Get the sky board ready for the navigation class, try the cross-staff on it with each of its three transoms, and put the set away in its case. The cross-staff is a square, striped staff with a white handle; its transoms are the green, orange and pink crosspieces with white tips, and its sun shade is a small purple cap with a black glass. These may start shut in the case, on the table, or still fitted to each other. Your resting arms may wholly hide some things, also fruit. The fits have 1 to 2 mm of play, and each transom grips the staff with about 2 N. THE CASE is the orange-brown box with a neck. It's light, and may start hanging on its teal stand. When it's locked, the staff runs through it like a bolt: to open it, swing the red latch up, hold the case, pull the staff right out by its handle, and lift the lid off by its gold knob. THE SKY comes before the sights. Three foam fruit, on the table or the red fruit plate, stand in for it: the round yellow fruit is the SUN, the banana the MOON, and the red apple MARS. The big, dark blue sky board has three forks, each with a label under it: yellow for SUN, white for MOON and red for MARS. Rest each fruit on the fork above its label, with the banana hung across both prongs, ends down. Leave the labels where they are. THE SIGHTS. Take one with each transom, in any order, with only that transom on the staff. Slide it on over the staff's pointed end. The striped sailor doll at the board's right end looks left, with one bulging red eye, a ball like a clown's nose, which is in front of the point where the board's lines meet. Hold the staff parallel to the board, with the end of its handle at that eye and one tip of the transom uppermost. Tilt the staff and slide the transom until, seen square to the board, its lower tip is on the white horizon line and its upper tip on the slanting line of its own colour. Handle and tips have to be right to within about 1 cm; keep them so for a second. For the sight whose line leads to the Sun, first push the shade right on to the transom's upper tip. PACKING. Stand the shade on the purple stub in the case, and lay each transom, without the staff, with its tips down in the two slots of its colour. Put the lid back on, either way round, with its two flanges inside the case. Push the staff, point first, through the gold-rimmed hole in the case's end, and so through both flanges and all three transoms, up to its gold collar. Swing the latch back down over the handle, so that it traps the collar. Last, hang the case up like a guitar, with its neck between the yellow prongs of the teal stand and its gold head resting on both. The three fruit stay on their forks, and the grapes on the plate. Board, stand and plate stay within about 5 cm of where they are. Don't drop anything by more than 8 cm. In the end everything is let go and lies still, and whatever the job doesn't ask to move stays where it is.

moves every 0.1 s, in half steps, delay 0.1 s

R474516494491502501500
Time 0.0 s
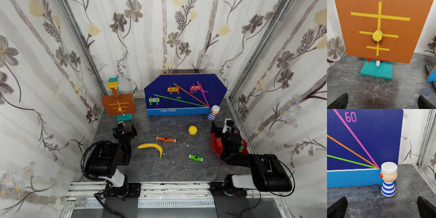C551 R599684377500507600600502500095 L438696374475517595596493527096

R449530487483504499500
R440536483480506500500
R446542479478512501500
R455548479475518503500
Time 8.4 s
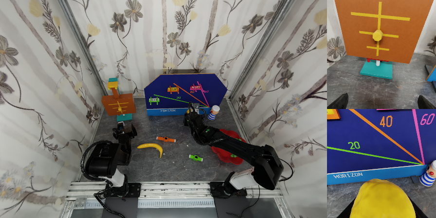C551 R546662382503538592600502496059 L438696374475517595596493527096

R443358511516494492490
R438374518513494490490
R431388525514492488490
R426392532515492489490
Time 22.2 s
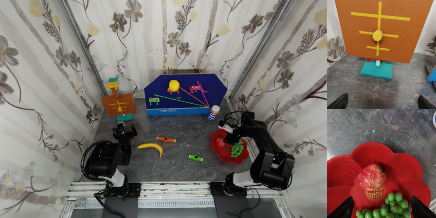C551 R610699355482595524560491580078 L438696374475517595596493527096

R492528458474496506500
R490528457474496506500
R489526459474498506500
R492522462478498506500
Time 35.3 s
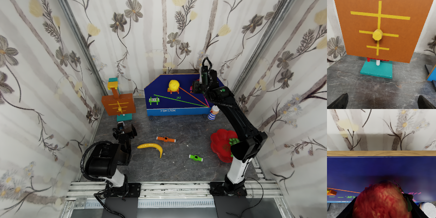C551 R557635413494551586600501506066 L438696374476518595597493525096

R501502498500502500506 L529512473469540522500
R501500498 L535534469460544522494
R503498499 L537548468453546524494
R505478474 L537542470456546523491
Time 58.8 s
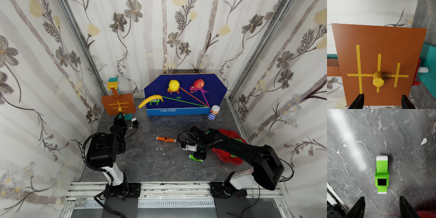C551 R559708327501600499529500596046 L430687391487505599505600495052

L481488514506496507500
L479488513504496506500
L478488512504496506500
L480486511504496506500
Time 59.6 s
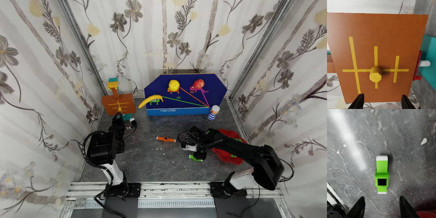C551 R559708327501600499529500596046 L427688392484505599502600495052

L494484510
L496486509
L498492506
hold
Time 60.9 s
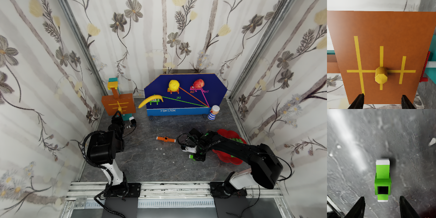C551 R559714327500600500529500596046 L426686393484503599501600497052

R503536499
R503534499
R503532499
R503532499
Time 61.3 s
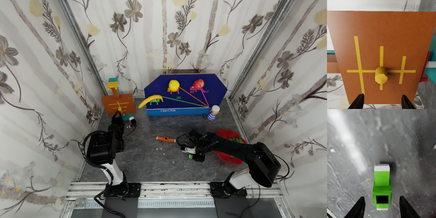C551 R559717327500600500529500596046 L426686393484503599501600497052

R503530497
R503524497
R504520495
R504516495
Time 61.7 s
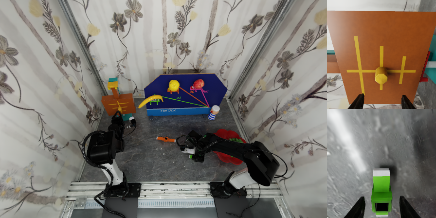C551 R558719328500600500529500596046 L426686393484503599501600497052

R507516494
R507516494
R507516494
R507512494
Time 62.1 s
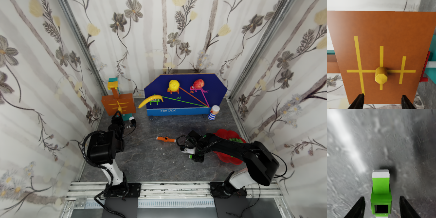C551 R559720327500600500530500596046 L426686393484503599501600497052

R503506497
hold
hold
R500500500500500500460
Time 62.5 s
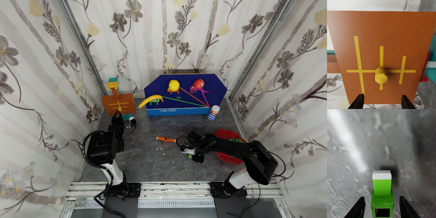C551 R559721327501600499530500595046 L426686393484503599501600497052

R500502500500500500460
R500500500500500500476
R501500498500500500476
R501500498500500500476
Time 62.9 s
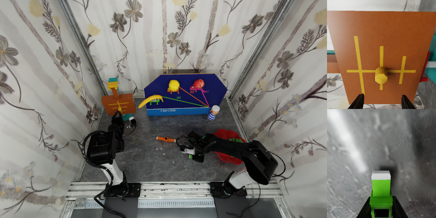C551 R559721327501600499530500595025 L426686393484503599501600497052

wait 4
R501488498507500499490
R501476498515500495490
R501474498527500492490
R500476500537500489490
R503484503544502488490
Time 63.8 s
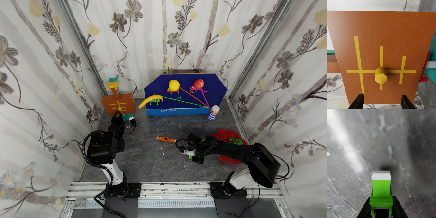C551 R558719325504600508527491596025 L426686393484503599501600497052

R502488510548506488490
R499486517553508488490
R497482523557510489490
R496482524560510491490
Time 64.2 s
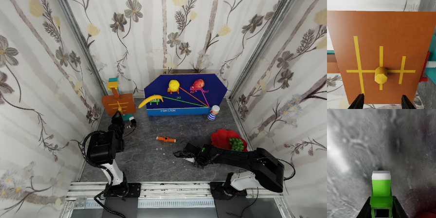C551 R559720323512596526523472593025 L426686393484503599501600497052

R498480525560510492490
R498480525560510492490
R496482524560510492490
R497486523558510492490
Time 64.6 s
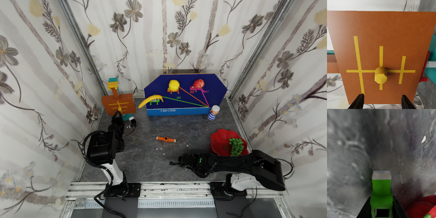C551 R559719323517586549520449583025 L426686393484503599501600497052

R500484522557508494490
R500484522552508496490
R498486521549506497490
R498492521537506500490
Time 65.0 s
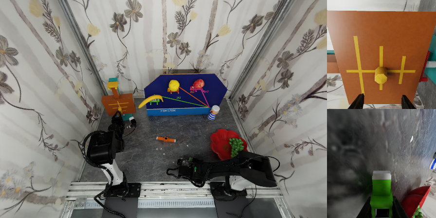C551 R559720323523570567516429568025 L426686393484503599501600497052

R499496519527506503490
R497498516518504503490
R496498514514502504490
R496498509510502502490
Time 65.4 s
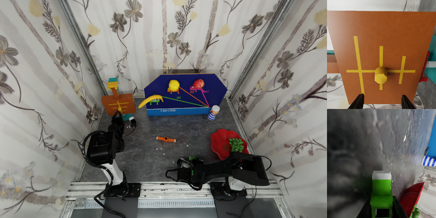C551 R559721324524564573517423562025 L426686393484503599501600497052

R497498507507502503490
R497498507
R497498507
R497498507
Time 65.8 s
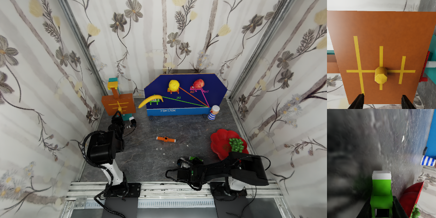C551 R559721325524563574518422561025 L426686393484503599501600497052

R498498506
R498498506
R498498504
hold
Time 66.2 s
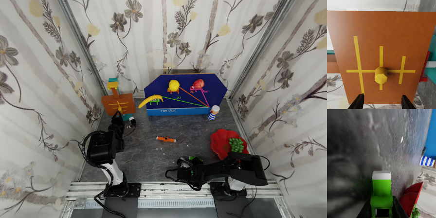C551 R558721325524562575518422559025 L426686393484503599501600497052

hold
hold
R500498500501500498514
R500498500501500498509
R500498500501500498507
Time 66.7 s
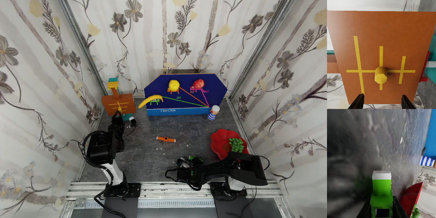C551 R558721325524562575518422559035 L426686393484503599501600497052

R499496502
R499496502
R499496502
R497496501
R498496499
hold
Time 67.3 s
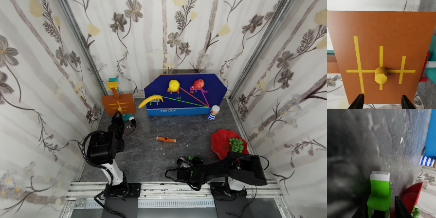C551 R558721325524562575519421559033 L426686393484503599501600497052

R497486486
R495474472
R485452457497498501507
R484436450496500500507
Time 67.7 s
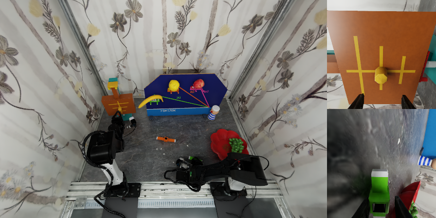C551 R555717323523561576517421558036 L426686393484503599501600497052

R475446481482500506500
R464462513468500508500
R480486517470500505500
R467500527465492505500
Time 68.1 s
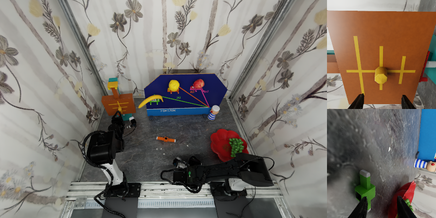C551 R550708324522566572523425562040 L426686393484503599501600497052

R448510530461484510500
R439508531462484514500
R427502541461484521500
R416504541458480523500
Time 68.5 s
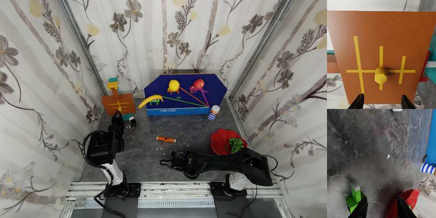C551 R546708331520576562523435573040 L426686393484503599501600497052

R421508532461480521500
R419510538458480522505
R415510536457478521505
R420508531460478522500
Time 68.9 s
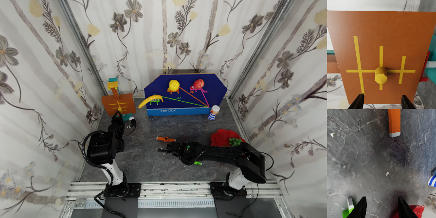C551 R539708338513585550524448582043 L426686393484503599501600497052

R420504536460478522500
R421504532458478523500
R425504529462480523500
R427502530460480522500
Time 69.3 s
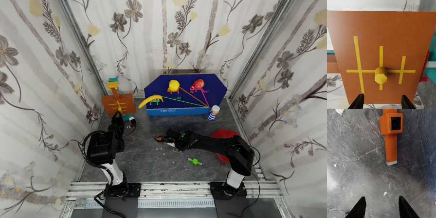C551 R529709347504593536524464590044 L426686393484503599501600497052

R432502523460480522500
R432500523460480522500
R451502508470484520500
R457500499471484516500
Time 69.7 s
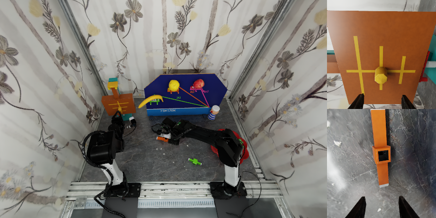C551 R521709356497597523523478595044 L426686393484503599501600497052

R458500496474484515500
R453498504476486516500
R460498503478488517500
R470498500479490515500
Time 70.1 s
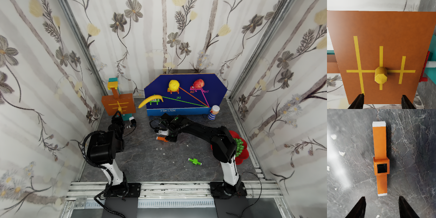C551 R516709359493599514520488597044 L426686393484503599501600497052

R471498497481490514500
R469498496483490515500
R467498497483490515500
R466498499483490515500
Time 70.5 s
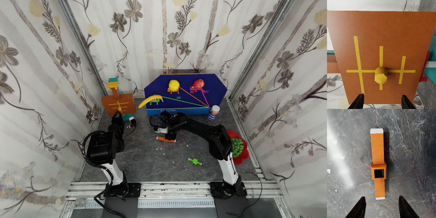C551 R515709360492599509519492598044 L426686393484503599501600497052

R471498497486492514500
R478500491488492514500
R482498486488492512500
R481498488490494513500
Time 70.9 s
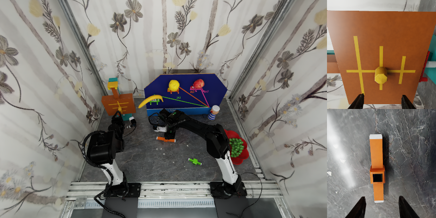C551 R513709361490599506518496598044 L426686393484503599501600497052

R481498488491494511500
R480498490493494512500
R482498492493494512500
R484498496496496509500
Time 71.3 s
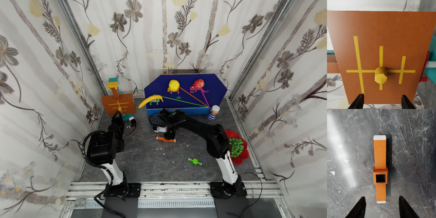C551 R513709360489599504517498599044 L426686393484503599501600497052

R487498499497498507500
R491500501
R495500502
R497500503
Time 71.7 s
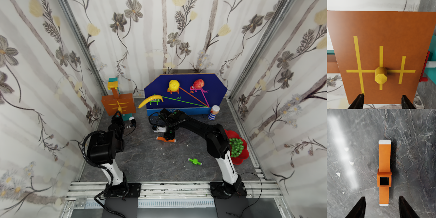C551 R511709359485599501516501599044 L426686393484503599501600497052

hold
hold
hold
R498520506
R495536507503502499500
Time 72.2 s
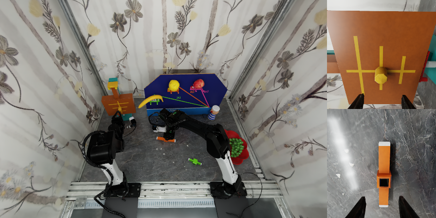C551 R511709360484599501516501599044 L426686393484503599501600497052

R492548508
R497542503
R499538502
R498532499
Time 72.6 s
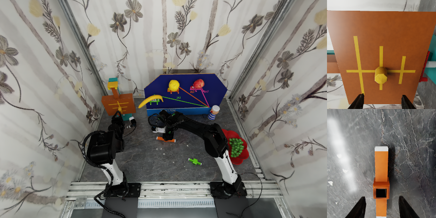C551 R509714361484599502516501599044 L426686393484503599501600497052

R501530498
R502532494
R505532493
R505532493
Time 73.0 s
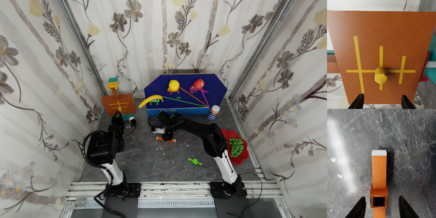C551 R508717362483599503516500599044 L426686393484503599501600497052

R504530495
R504526495500504496500
R505520493500504496500
R508516492500504496500
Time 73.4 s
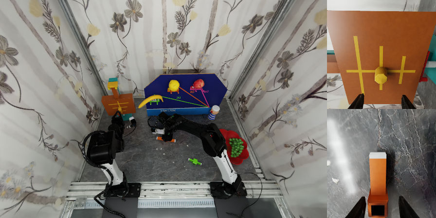C551 R508720362483598503516500599044 L426686393484503599501600497052

R509514493498504495500
R509512493498504495500
R509512493498504495500
R509510493
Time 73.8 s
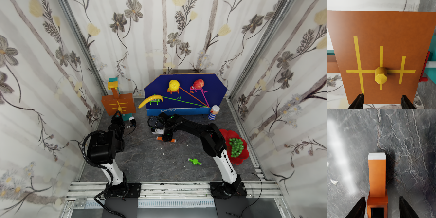C551 R508720362483598503517500599044 L426686393484503599501600497052

R507508494
R503504497
hold
hold
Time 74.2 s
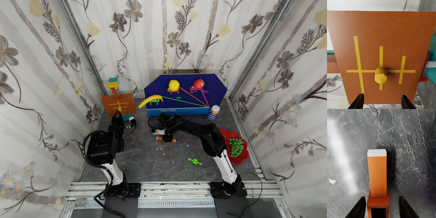C551 R509721362485599502518500598044 L426686393484503599501600497052

hold
hold
R500500496500498500460
R499500497500498500460
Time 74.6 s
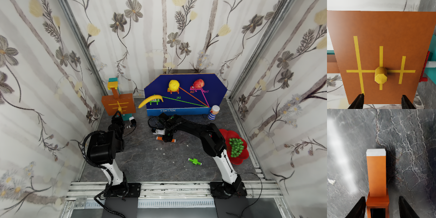C551 R509721362485599503518500598025 L426686393484503599501600497052

R501500498500498500476
R501500498500498500476
R501498498500498500476
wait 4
R501486503505500498490
R502472505512500498490
R506472518526500496490
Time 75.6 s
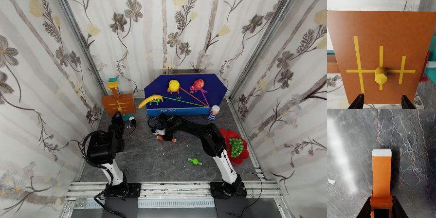C551 R509721362486599504518499598025 L426686393484503599501600497052

R508472527539500495490
R512472540551502493490
R510472550555502493490
R509472562560504492490
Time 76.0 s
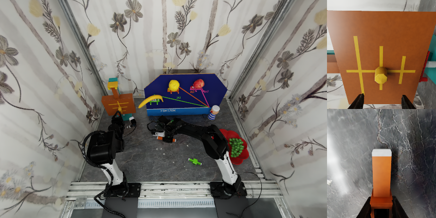C551 R510721361489598518515483597025 L426686393484503599501600497052

R511472572563504494490
R511472576565506495490
R511472578567506496490
R509470577567508496490
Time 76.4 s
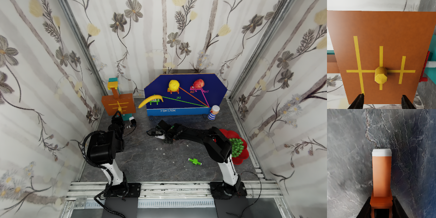C551 R511721366492590542511459591025 L426686393484503599501600497052

R509470576567508496490
R511470572565508495490
R511470567562508496490
R509470556548506499490
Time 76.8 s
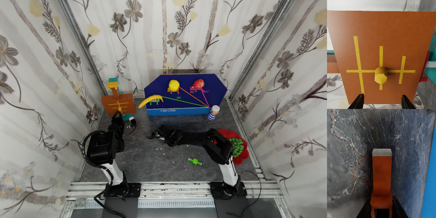C551 R513721373496576565508435576026 L426686393484503599501600497052

R505474550539506501490
R501480544533506503490
R498480540528506505490
R496486535523508507490
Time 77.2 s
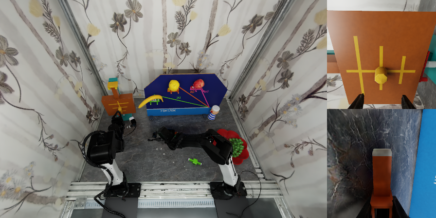C551 R514721376497567574505426567026 L426686393484503599501600497052

R495492528517506507490
R496498524515506506490
R498498521512506507490
R499498519508506506490
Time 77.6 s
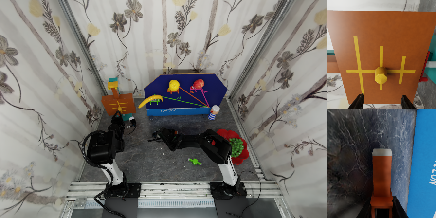C551 R514721378497564577506423564026 L426686393484503599501600497052

R499498517507506505490
R498498514507506505490
R498498514507506505490
R498498514505504504490
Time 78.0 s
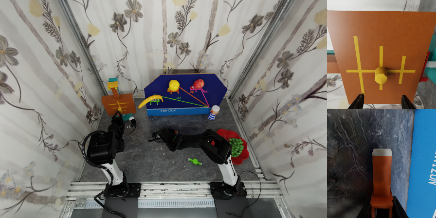C551 R514721378497563578507422563026 L426686393484503599501600497052

R499498513505504504490
R500496511
R497498507
R498498504
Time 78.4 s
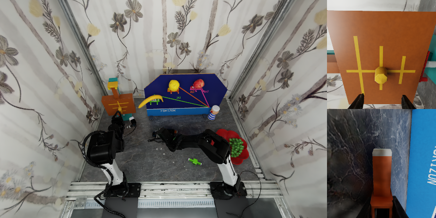C551 R513721379498561579508421561026 L426686393484503599501600497052

R497498503
R497498501
R497498501
R497498501
R497496501
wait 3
R497498501500500500514
R497498501500500500509
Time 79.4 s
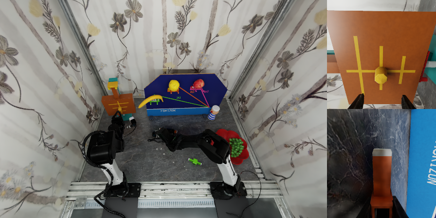C551 R513721379498561579509421561026 L426686393484503599501600497052

R500498500500500500507
hold
hold
hold
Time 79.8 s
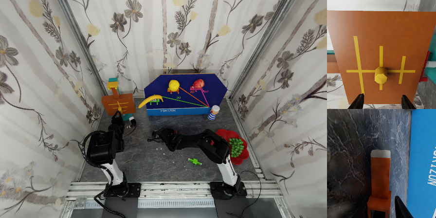C551 R513721379497561579509422561034 L426686393484503599501600497052

R502496501
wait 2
R503484484
R502470468
R508444445500500500507
R514416426499498502507
R524412417498494506500
